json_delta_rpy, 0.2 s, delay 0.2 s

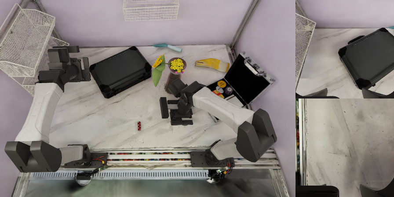R 186 -179 87, -3 17 -98, 100 9 -1, 73. L 339 308 230, 74 2 -67, 2 -100 -1, 74. Camera -144 -16 887, 48 2 -88, -1 -100 -2

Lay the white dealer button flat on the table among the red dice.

{"right": {"position": {"x": 7.2, "y": -20.3, "z": 1.0}, "rotation": {"roll": -0.7, "pitch": 0.0, "yaw": 0.4}, "grip": 1.00}}
